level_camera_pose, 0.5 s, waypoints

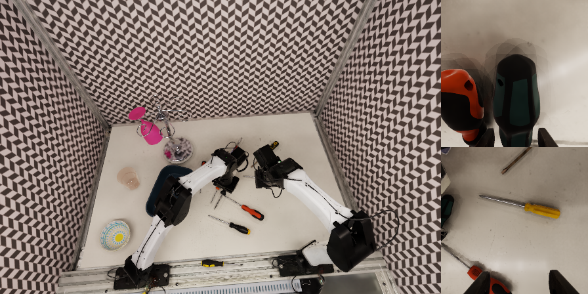R 158 851 400, -3 94 35, 100 0 7, 50. L -5 972 419, -1 100 -2, 89 0 -46, 38. Camera 993, -2 84 55, 100 3 0
R539713350497594535600500507050 L499743355499600498589500454038

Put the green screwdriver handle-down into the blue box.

L499745354499600498588500453039
